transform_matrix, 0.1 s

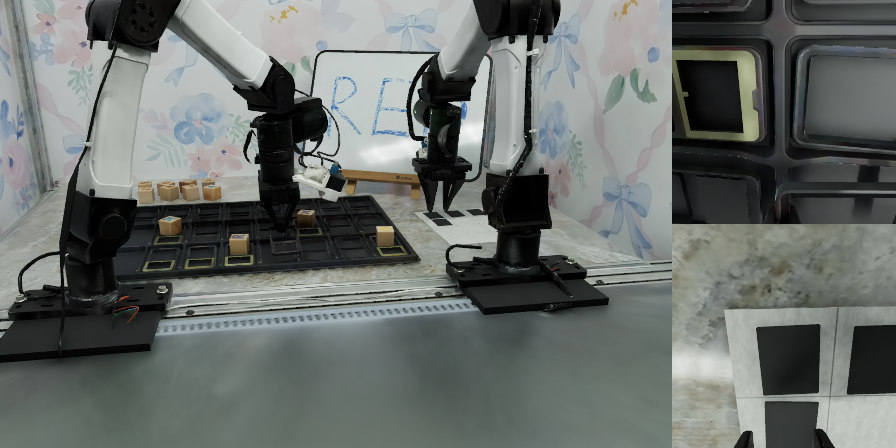R 298 -282 36, 5 0 -100, 5 -100 0, 31. L 217 36 39, 11 -4 -99, -99 0 -11, 5. Camera -756 90 373, 93 -15 -32, -16 -99 0
right matrix: 0.997 0.048 0.053 0.298 0.048 -0.999 0.003 -0.282 0.053 -0.001 -0.999 0.036; gripper: 0.031
left matrix: -0.005 -0.994 0.109 0.217 -0.999 0.001 -0.038 0.036 0.038 -0.109 -0.993 0.039; gripper: 0.005

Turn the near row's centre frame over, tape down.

right matrix: 0.999 0.032 0.002 0.284 0.032 -0.999 -0.006 -0.284 0.002 0.006 -1.000 0.026; gripper: 0.032
left matrix: -0.004 -0.997 0.072 0.212 -1.000 0.005 0.012 0.046 -0.012 -0.072 -0.997 0.028; gripper: 0.000
